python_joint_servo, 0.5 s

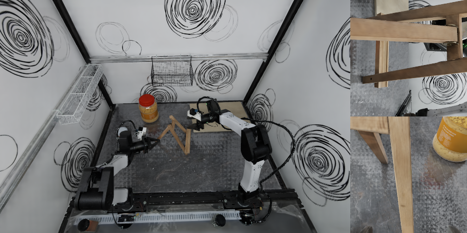R joints 15 111 85 -25 -52 -54, 412 -45 163, 14 86 -50, 99 -10 11, 63. L joints -4 76 27 26 66 -60, 287 147 160, 38 -90 -20, -1 -22 97, 0. Camera -139 53 895, 64 -1 -77, -3 -100 -1
right.servo_j([0.262, 1.941, 1.476, -0.430, -0.911, -0.941])
right.gripper.move(0.063)
left.servo_j([-0.067, 1.328, 0.463, 0.461, 1.150, -1.055])
left.gripper.move(0.000)

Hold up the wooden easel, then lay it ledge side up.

right.servo_j([0.265, 1.935, 1.486, -0.406, -0.953, -0.947])
right.gripper.move(0.064)
